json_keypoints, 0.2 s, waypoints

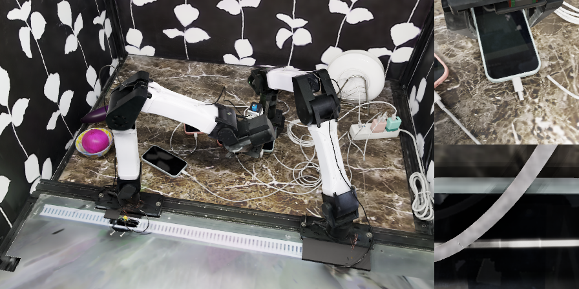R 358 -69 13, -1 0 -100, -3 -100 0, 75. L 187 -35 137, 68 -18 -71, -26 -97 0, 34. Camera -642 -85 1025, 67 12 -74, 17 -98 -1
{"right": {"points": [359.6, -69.8, 133.1, 359.6, -22.0, 13.3, 356.7, -116.9, 13.0]}, "left": {"points": [106.2, -12.6, 222.6, 180.4, -60.7, 137.0, 194.4, -8.6, 137.0]}}

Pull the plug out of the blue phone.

{"right": {"points": [349.7, -71.7, 139.3, 348.7, -45.6, 19.1, 346.2, -99.9, 19.6]}, "left": {"points": [106.2, -12.5, 222.5, 180.3, -60.6, 136.9, 194.4, -8.4, 136.9]}}
